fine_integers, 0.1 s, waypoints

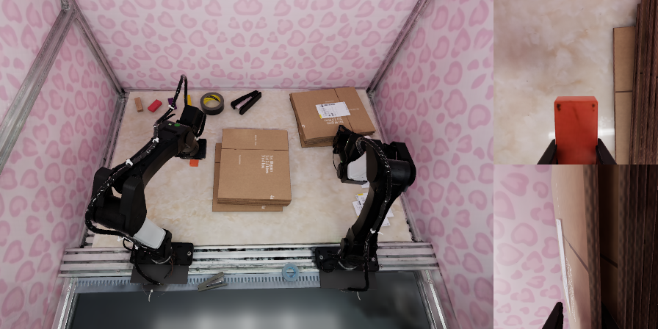R 491 -339 58, 96 -4 -27, -27 2 -96, 27. L 326 220 116, 32 1 -95, -1 -100 -1, 29. Camera -158 34 941, 48 0 -88, 3 -100 1
49060,-33888,5777,-13783,14500,-10854,2734,32635,22022,11618,-30917,128,-5047,2881

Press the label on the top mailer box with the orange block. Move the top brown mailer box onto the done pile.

48605,-33483,4699,-14846,15513,-10049,2806,32621,22026,11601,-30903,-29,-5198,1174
